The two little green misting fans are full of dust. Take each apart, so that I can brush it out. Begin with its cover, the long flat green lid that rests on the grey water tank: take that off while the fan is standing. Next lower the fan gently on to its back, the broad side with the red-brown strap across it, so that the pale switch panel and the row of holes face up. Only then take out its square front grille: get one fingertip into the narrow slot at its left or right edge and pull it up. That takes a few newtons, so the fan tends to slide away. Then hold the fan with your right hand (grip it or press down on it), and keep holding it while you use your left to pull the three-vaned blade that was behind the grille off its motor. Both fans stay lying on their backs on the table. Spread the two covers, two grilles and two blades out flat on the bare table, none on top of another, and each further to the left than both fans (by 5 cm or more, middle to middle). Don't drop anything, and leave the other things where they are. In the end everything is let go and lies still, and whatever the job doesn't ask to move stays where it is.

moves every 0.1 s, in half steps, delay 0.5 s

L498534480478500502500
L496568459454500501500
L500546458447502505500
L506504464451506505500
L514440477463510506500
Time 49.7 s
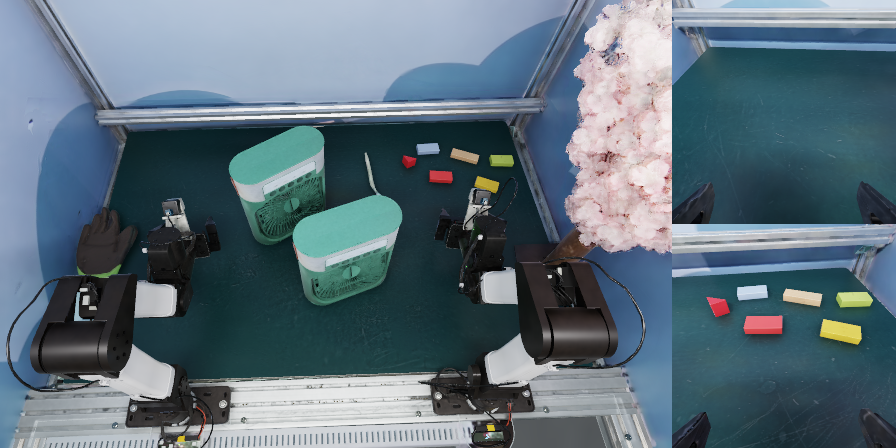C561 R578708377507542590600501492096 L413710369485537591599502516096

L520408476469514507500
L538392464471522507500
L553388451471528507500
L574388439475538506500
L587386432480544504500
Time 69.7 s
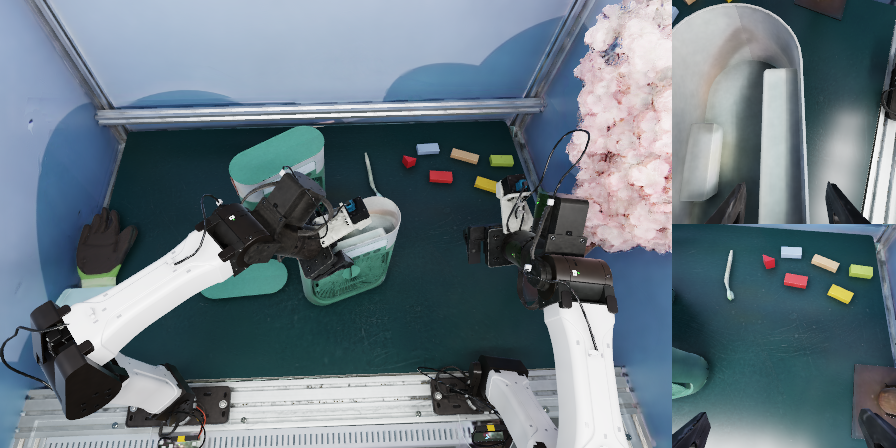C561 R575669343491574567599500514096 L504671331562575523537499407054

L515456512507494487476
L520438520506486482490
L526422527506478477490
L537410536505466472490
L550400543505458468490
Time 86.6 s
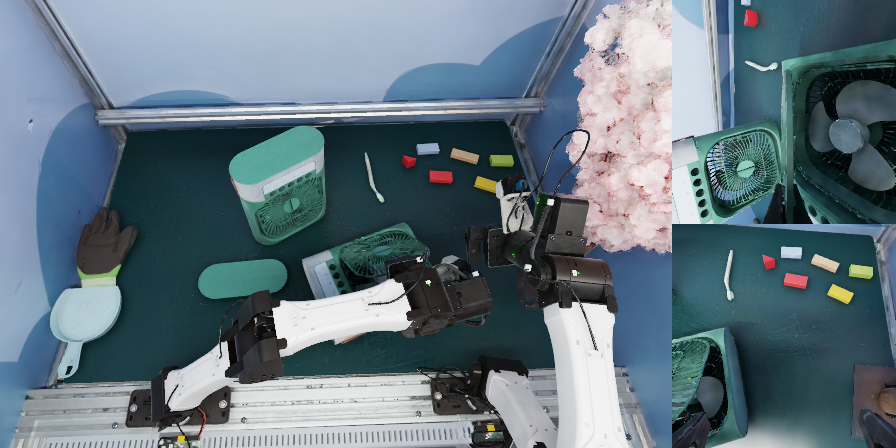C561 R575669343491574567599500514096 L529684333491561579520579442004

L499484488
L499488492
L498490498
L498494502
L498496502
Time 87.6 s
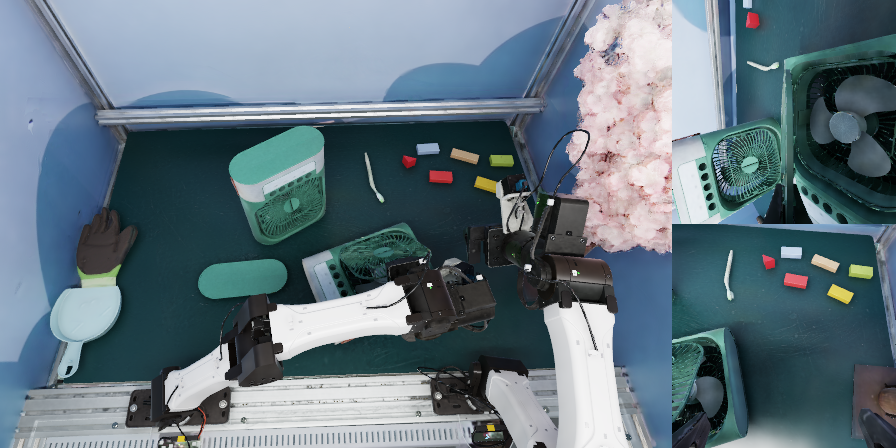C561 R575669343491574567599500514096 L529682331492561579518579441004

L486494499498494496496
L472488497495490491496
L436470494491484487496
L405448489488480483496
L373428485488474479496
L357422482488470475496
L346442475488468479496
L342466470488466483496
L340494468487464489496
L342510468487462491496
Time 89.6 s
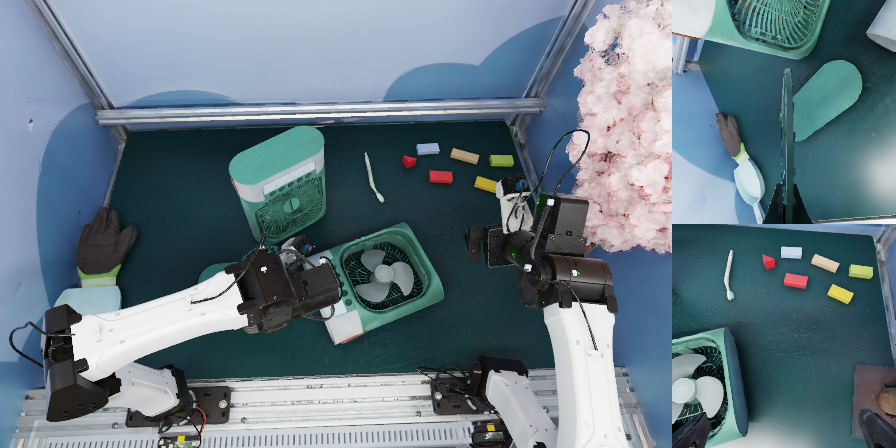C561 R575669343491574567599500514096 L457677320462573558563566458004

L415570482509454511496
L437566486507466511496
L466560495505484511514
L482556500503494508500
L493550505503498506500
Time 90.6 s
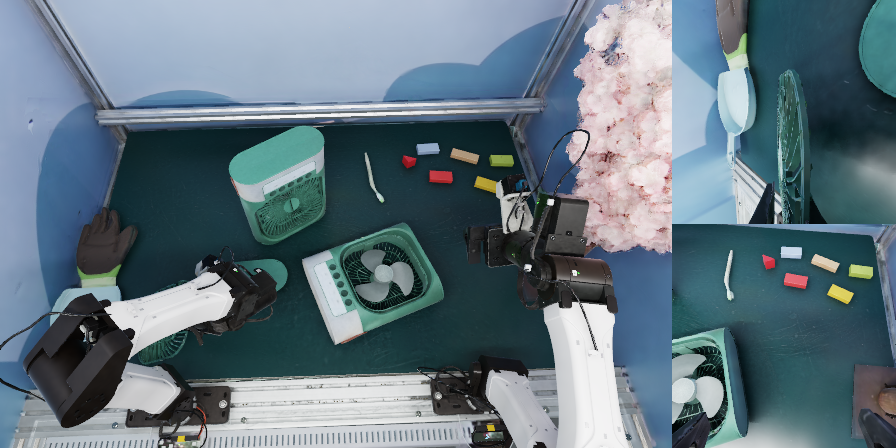C561 R575669343491574567599500514096 L419707312426564522566575504016

L493546493494498503510
L489538487491498505505
L487526485489498507500
L487518485489498507500
L487510487491498507500
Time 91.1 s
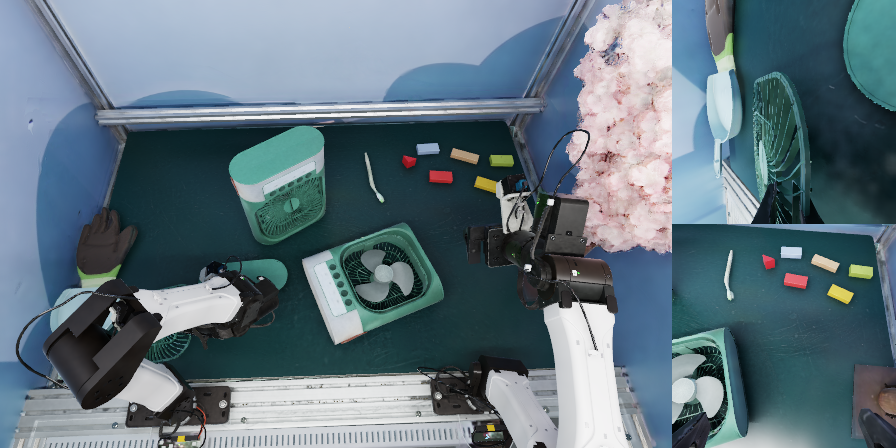C561 R575669343491574567599500514096 L418715313425562524564577504017

L487506487491498505500
L487504487491498505500
L489502487491498505500
L489502487489498507500
L489502485489498507500
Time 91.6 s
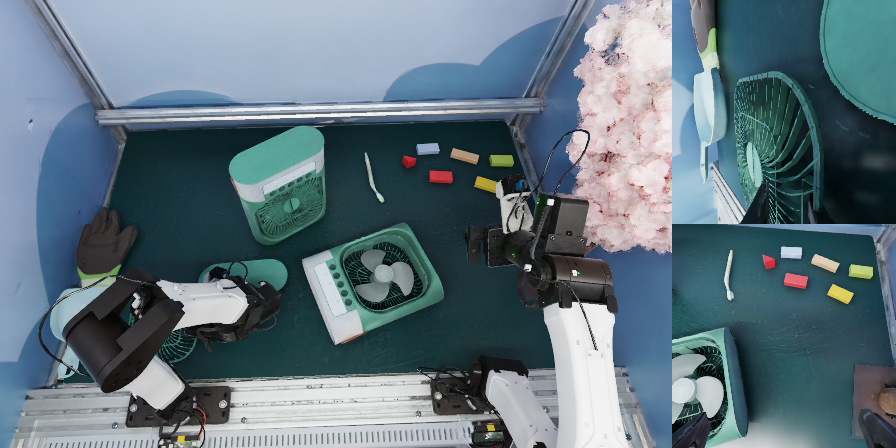C561 R575669343491574567599500514096 L418721313424561524564577504024

L489500487491498507500
L491498489493500505500
L493496491494500503500
L495498491
L496498496
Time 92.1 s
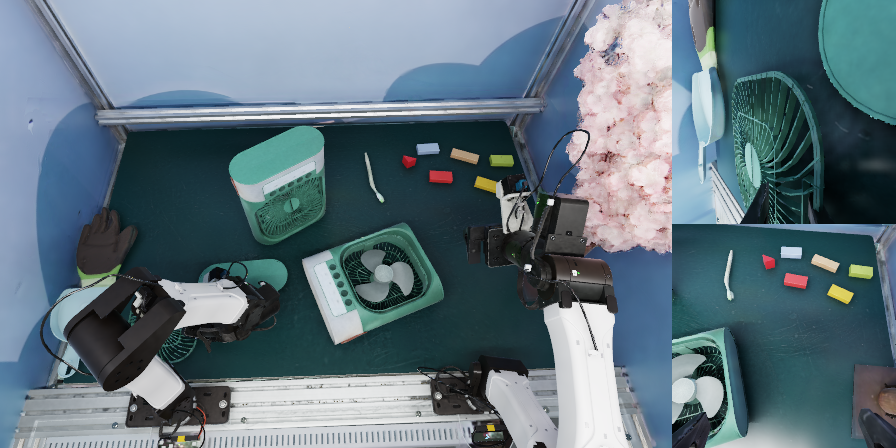C561 R575669343491574567599500514096 L417722313425561523564577504024

hold
hold
hold
hold
L511508495495500489500
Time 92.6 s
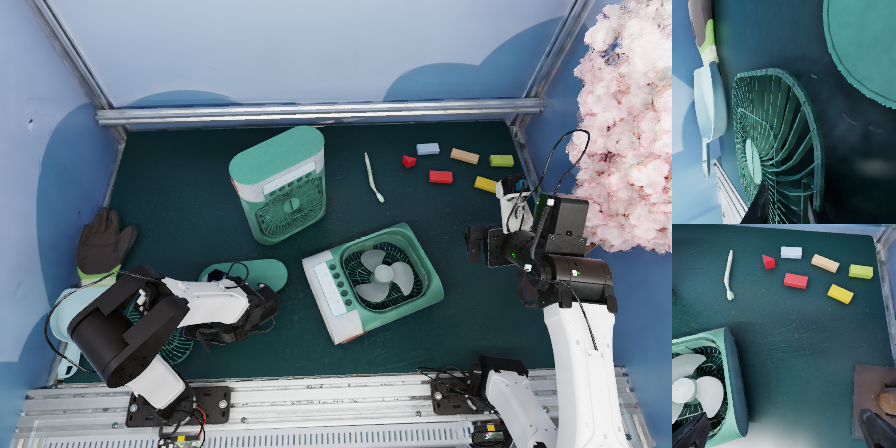C561 R575669343491574567599500514096 L416722311423560521562578502024

L523514490488500477500
L532508485488500463500
L536498485491500453500
L539478490493502449500
L539464492493504453500
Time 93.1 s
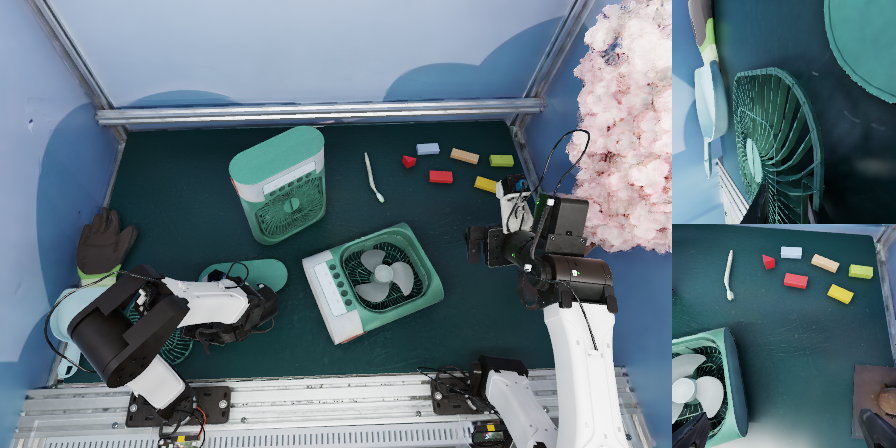C561 R575669343491574567599500514096 L416722311423560520562579501024

L556452505488518459500
L574442523488530463500
L597440536481548466509
L611442539477562470509
L625446538471574471511
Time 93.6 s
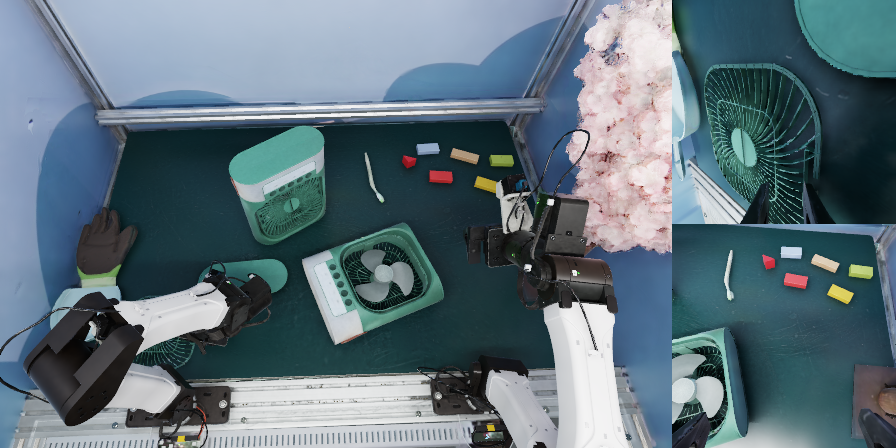C561 R575669343491574567599500514096 L420720308439578516578562498024

L631448537467580473507
R504502498498504500500 L637450534465582470510
R508504497496508500500 L642450530467584469507
R503502488496512502500 L646452528469584465509
R496500481496514504500 L648452527471586463506
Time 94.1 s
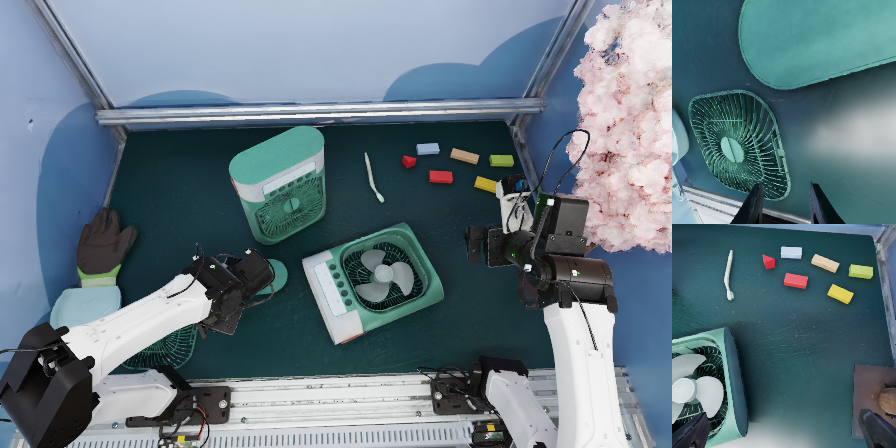C561 R575669343491574567599500514096 L434709313461590518587543474034

R467478469503510506485 L654456529476586459509
R444456458513504509485 L660458530480586456506
R421428448526496521478 L667466535487586452508
R413406443533492529485 L675470539493586449505
R405396440536486542478 L680480546501586446500
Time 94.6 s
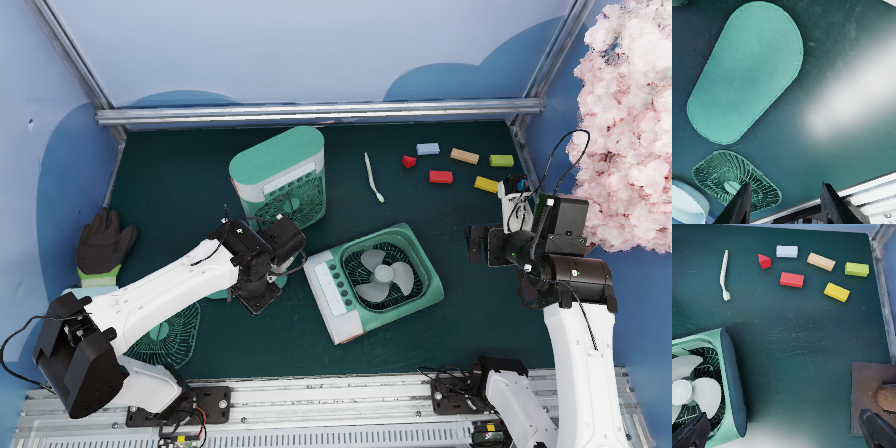C561 R575669342493574567599500511096 L458699321484598511568519429049

R401394442533482551485 L688486551508584442500
R391414445523478556480 L688502553514578443500
R378426450514474558487 L686514554517572445500
R375458462503480549487 L662526544517560453500
R376492474496488538493 L643530536514550459500
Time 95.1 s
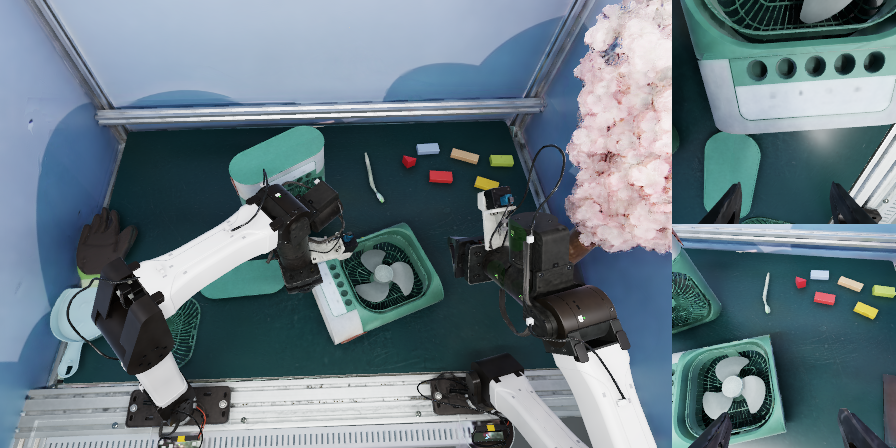C561 R558658333477562575597507523064 L485694329509600500528498404060

R378542490490500517500 L610520523511536467500
R380568498489504505500 L589508517511526471500
R395588504492510497500 L565492512509516475500
R409596507497514494500 L555482511508512477500
R431610507499516488500 L549480513508508479500
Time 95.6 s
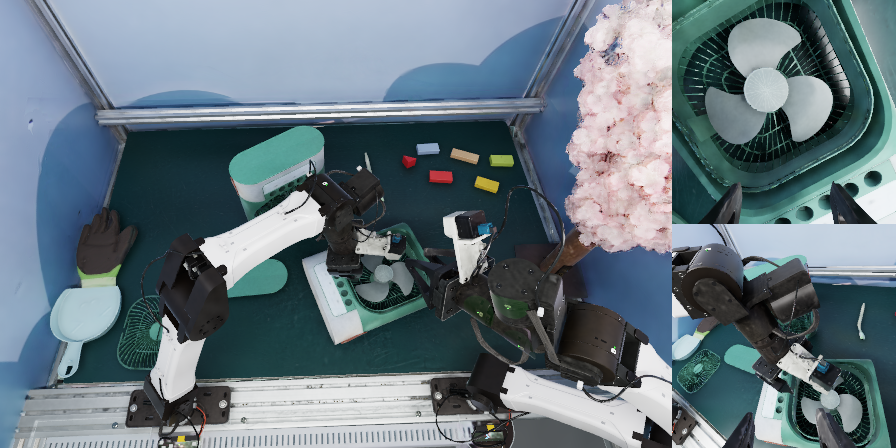C561 R531646317439543566579530553037 L512701338528596493486497401060

R443620508502518484500 L547482511506506480500
R467620511502516480500 L545484510506506480500
R481614512504516476500 L543484510506506482500
R493582511504512482500 L537486508506504484500
R499556508505510486500 L528490505503504488500
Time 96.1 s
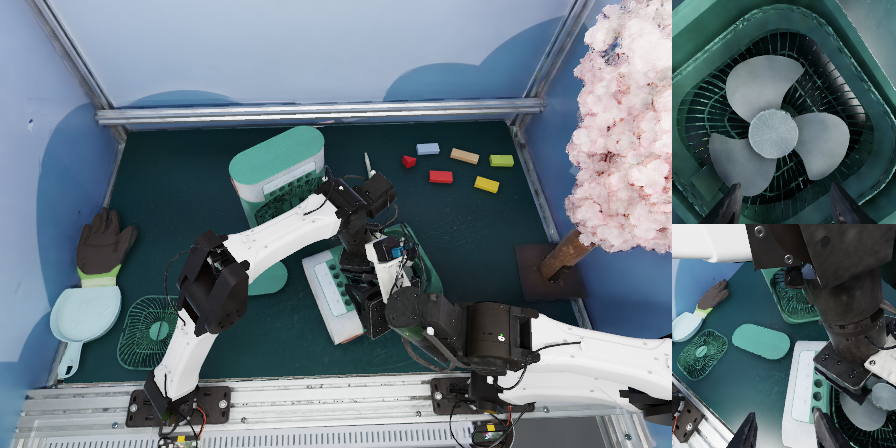C561 R508668315442554561580527553035 L519705339532594491475499403060

R501524508504508496500 L516496504503502494500
R501508506506506501500 L506498503
R503502506504504500500
R504502504504504498500
R504502504504504498500
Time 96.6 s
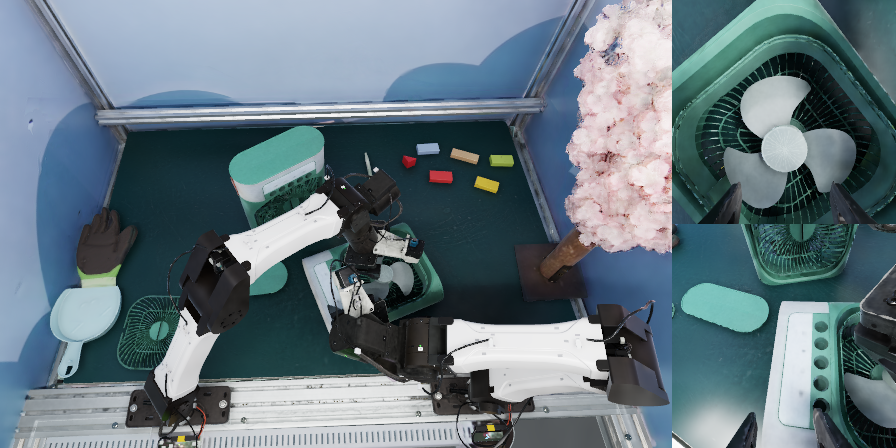C561 R503693315457565563587511548035 L524704340538592492473503404060

R504502504504504498500
R504504504
R504504502
R504504500
hold
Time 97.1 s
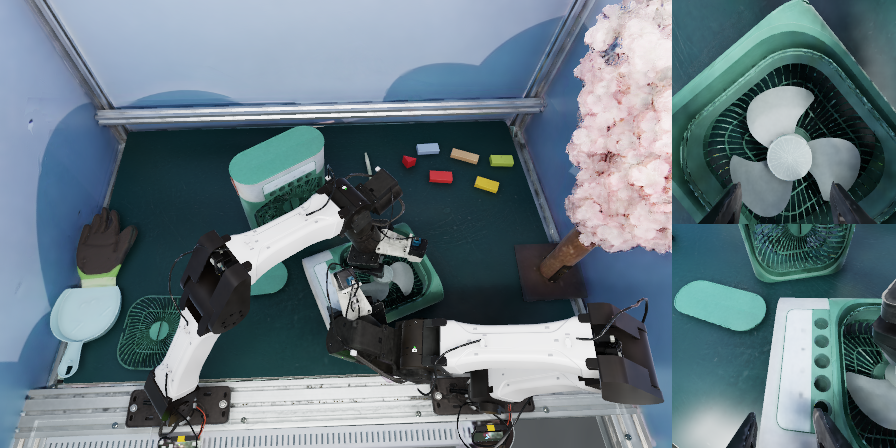C561 R502694315458565564588510547035 L525703340540591492473504404060

hold
hold
hold
R502506502500500498500 L500506500
R502510504498502496500 L502510498
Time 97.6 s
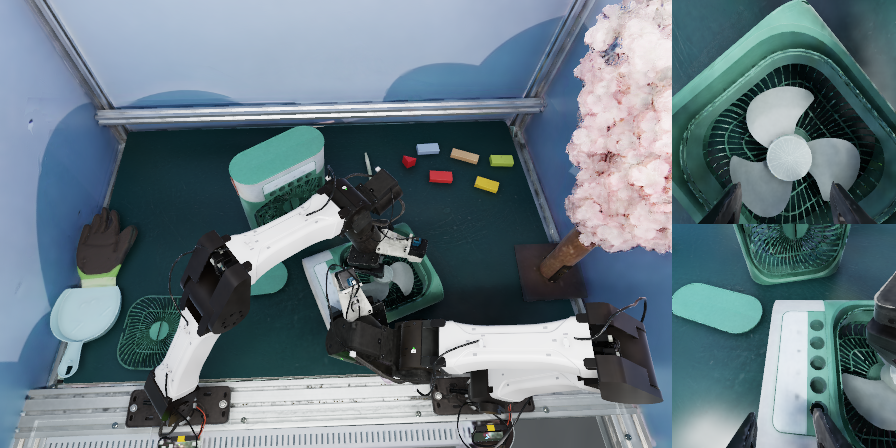C561 R503695316459564565588509546035 L525703340540591492472504404060

R501518506499502492500 L506520497498500504500
R503524506499502490500 L511532495495502506500
R504530504497502488500 L510542497495502508500
R504532502497502488500 L510544499495502508500
R506536501495500485500 L506536501495500506500
R508534499495500485500 L504530502498500504500
R513534495493498485500 L504524504498500504500
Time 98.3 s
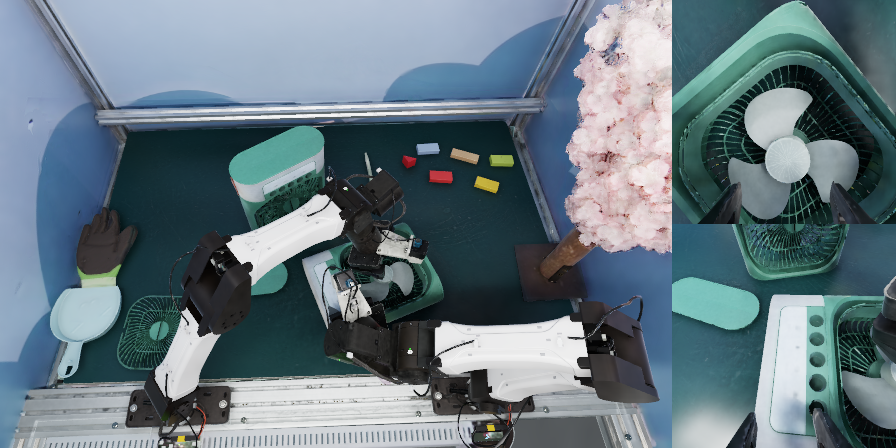C561 R503696316461565565589507546035 L526703340540591492472504404060

R517534492492498483500 L502524504
R523540488488496481500 L502522504
R530548485486496477500 L502516504498500502500
R534554483484494474500 L502512504
R536560481483494472500 L502512502
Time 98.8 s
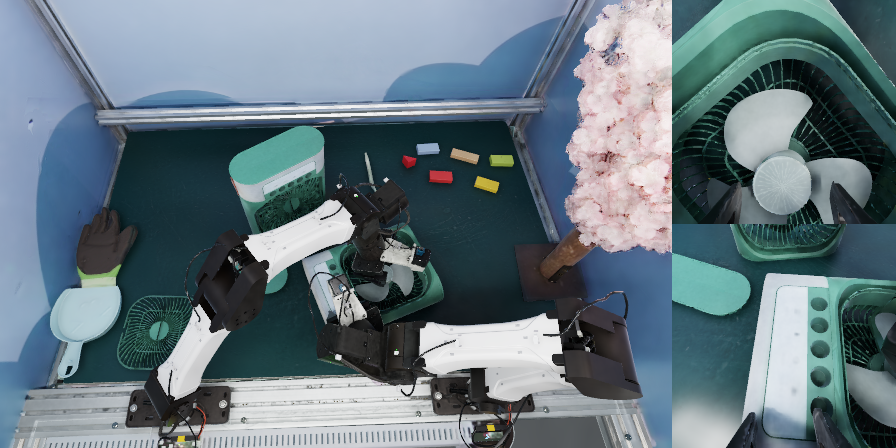C561 R503703316467569565589500545035 L527712339535593488471499404060

R538562482483494470500 L502506504
R538562482483494470500 L502504504
R538560480483494472500 L502504502
R538560480483494472500 L500504502
R538560480483494472500 L500504502
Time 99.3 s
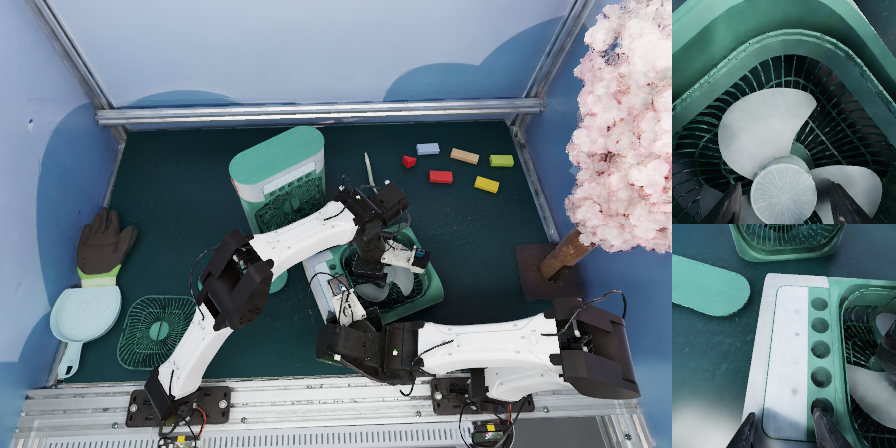C561 R503703316467569565589500545035 L527714339534593487471498404060

R538560480483492472500 L500504502
R538560480483492472500 L498504500
R538560480483494472500 L498504498
R538560480483494472500
R538560480483494472500 L498502498
R538560480483492472500
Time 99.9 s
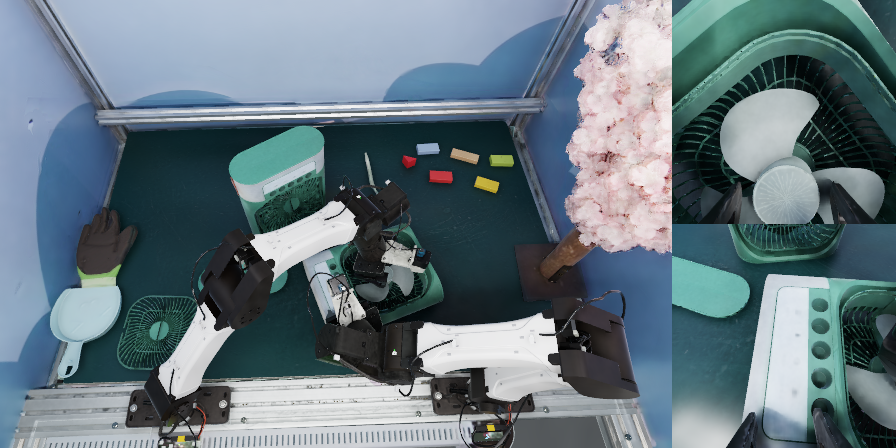C561 R503703316467568565590500545035 L527715339534593487470498404060

R538560480483492472500
R538560480483492470500
R538560480483494472500 L498504498
R538560480483494472500 L498502498
R538560480483494472500
R538560480483492472500 L498502498
R538560480483492472500
R538560480483494472500
R538560480483494472500
R538560480483494472500
R538560480483492472500
R538560480483492470500
R538560480483494470500
R538560480483494472500 L500500498500500500470
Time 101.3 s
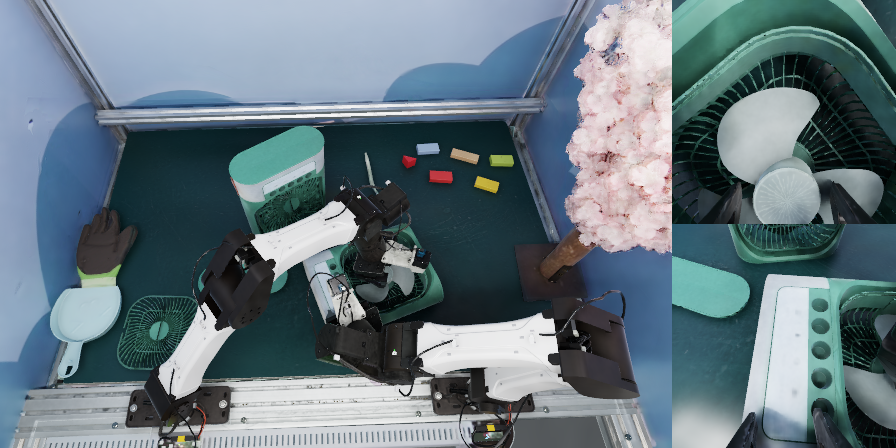C561 R503703316467568565590500545035 L527715339534593487470498405060

R538560480483494472500 L498500498500500500470
R538560480483492472500 L498498498500498502484
R538560480483492470500 L494496497500498504488
R538560480483492470500 L494490497500498504488
R538560480483492472500 L494486497500498504488
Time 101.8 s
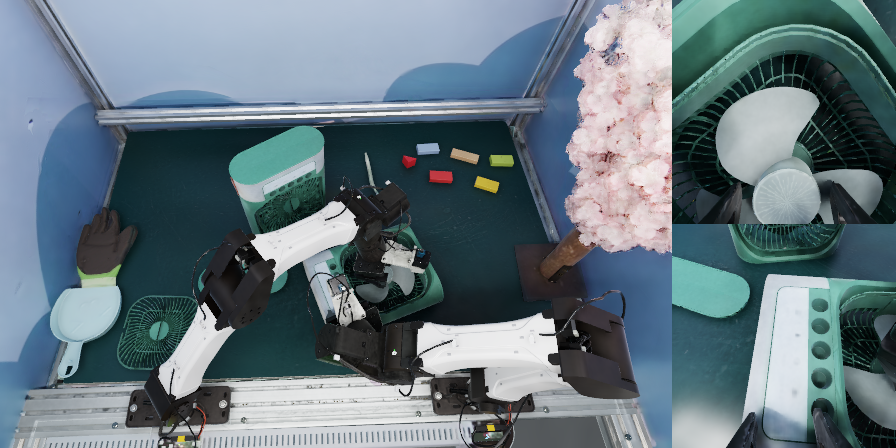C561 R503703316467568565590500545035 L527715339534593487470497405053

R538560480483492472500 L496476500
R538560480483492472500 L498468502500498502490
R538560480483492472500 L500452502504498498490
R538560480483492472500 L502436504507498495490
R538560480483492472500 L502412504511498489490
R538560480481494472500 L502388504514498485490
R538560480481494472500 L502370504516498481490
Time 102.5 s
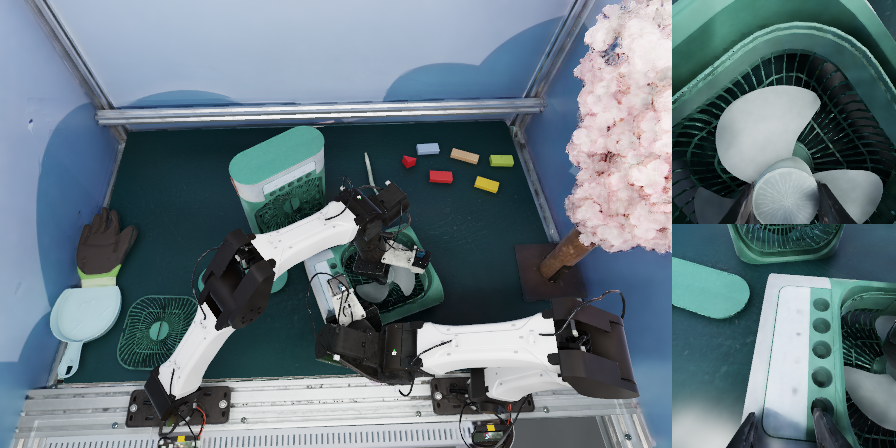C561 R503703316467568566590500544035 L527715339534593486470497405042

R538560480481494472500 L505360507518498478490
R538560480483492472500 L507378509518498480490
R538560480481492472500 L507402507516498483490
R538560480481494472500 L506428505511498487490
R538560480481494472500 L503440506509498489490
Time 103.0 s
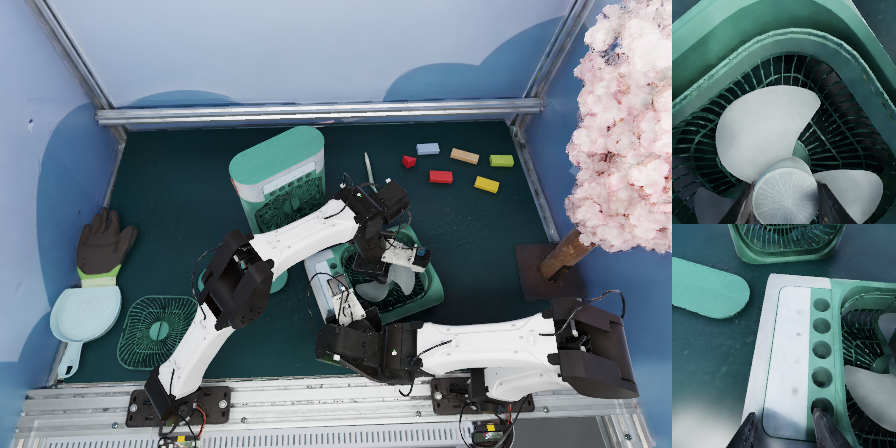C561 R503703316467568566590500545035 L527713339534593486470496405042

R538560480481494472500 L505442507509498489490
R538560480481492472500 L506442505509498489490
R538560480483492472500 L506442505509500489490
R538560478483492472500 L506442505509498489490
R538560480481494472500 L506446505509498491490
